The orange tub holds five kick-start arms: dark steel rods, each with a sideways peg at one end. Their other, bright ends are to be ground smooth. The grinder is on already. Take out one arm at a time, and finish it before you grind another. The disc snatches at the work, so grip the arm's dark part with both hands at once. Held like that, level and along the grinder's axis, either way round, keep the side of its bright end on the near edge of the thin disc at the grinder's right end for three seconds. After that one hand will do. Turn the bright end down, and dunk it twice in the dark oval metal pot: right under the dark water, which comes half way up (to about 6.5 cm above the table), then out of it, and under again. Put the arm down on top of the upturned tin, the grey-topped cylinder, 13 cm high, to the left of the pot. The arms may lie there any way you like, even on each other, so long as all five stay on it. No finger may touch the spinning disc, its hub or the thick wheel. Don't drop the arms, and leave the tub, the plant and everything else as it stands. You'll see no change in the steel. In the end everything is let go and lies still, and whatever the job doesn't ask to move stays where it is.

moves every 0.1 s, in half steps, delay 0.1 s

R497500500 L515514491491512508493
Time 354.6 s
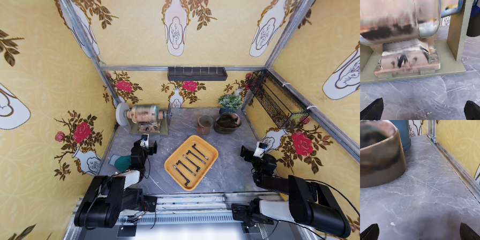C550 R619681338517537592597512478089 L450675349506531595599507492088

R493502499499496502500 L532530482482522516493
R488498498500494500500 L552518480481534523482
R483494499500492500500 L569498481487544526485
R477486500501488498500 L577480488491550526478
R470480502501486498500 L579472492493550528485
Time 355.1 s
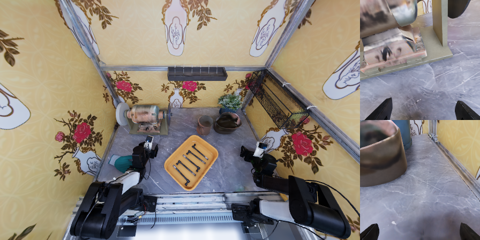C550 R618681338515537592597513479089 L458678345518541589595516474061

R466476504503482497495 L578474489491552526479
R463474504503482497495 L578478486490552528486
R462470505504480495495 L576480482490552528484
R461466510507480495500 L579478482490552528490
R463462511507480495500 L578474481493552528494
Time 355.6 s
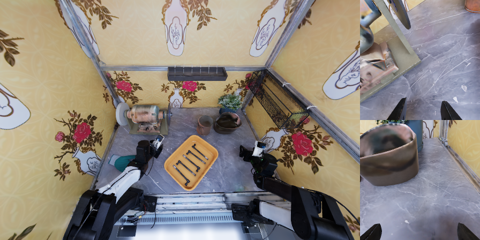C550 R612676338507535594599512489082 L472674344536551578578528445032

R461460513508480496500 L576472482494552526500
R460456514509480495500 L576478482491550526500
R460456514511480493500 L575488481490550528500
R460458514511480493493 L574494478489552527500
R460458514511480493493 L573496477489552527500
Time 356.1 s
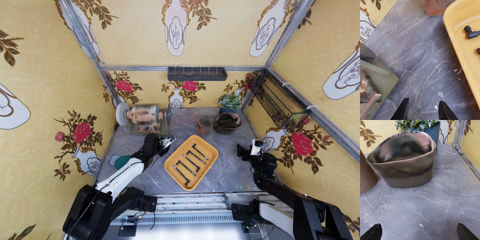C550 R605672338497531595599510500079 L487670341549562562552536423031

R457458514511480496495 L574496475489552527500
R457458514511480496500 L575494474489552527500
R456458513512480494500 L574494472489552527500
R456458513511480493500 L570494471489550527500
R456456513511480493495 L567496472486550527500
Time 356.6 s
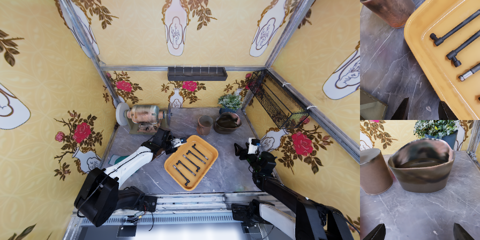C550 R597668340487528595599509511074 L501670339553574541519537409031

R456456513512482494495 L566496469486552527500
R457458512512482494500 L565498468484552526500
R457460512511482496500 L563498464483552527500
R459454513512482494500 L561498462483552527500
R456452513514480496500 L560498464482552529500
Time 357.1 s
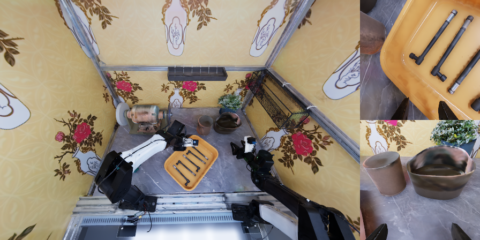C550 R590664341478525594597507521069 L516669336548585521485531406031

R456454510512480494494 L559500463482552529500
R456456510512480494494 L556502463482550529500
R460458511512482494500 L556508463483548527500
R464460509511484496500 L552512468484544526500
R475468508510490498500 L531512471486532520500
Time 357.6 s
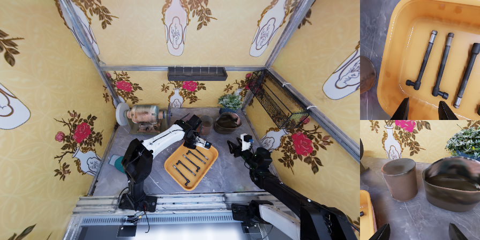C550 R583660342468521592595504532064 L531669334538592503453522414031

R479472506508492496500 L523514475486528520500
R484474507507492498500 L517512475488526518500
R484474507507492498500 L524508483489524517500
R485472509507494498500 L519512480490522515500
R487476507507494498500 L508510478490516512500
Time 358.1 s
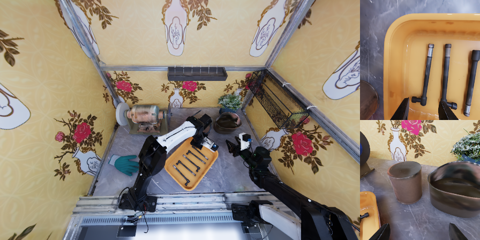C550 R580658342466520592594503534064 L539671334531595495439515422031

R489478507507494498500 L502508481491512511500
R492480507507496498500 L503506484492510509500
R491478508507496498500 L509504489494510508500
R491478508507496498500 L510508488494510508500
R489478507507496498500 L510508488492510509500
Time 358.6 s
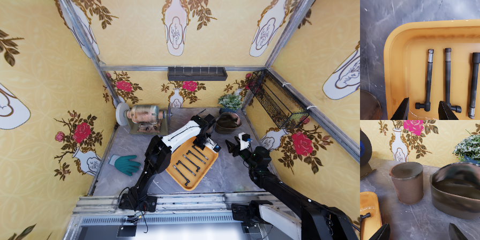C550 R580658342465520591593503536064 L542671333528596492435513425031

R492482507506496499500 L504508488492510509500
R493486505 L499506486494506508500
R495486506 L491506485494504508500
R496486505 L491504485494504508500
R496486505 L491504485495504506500
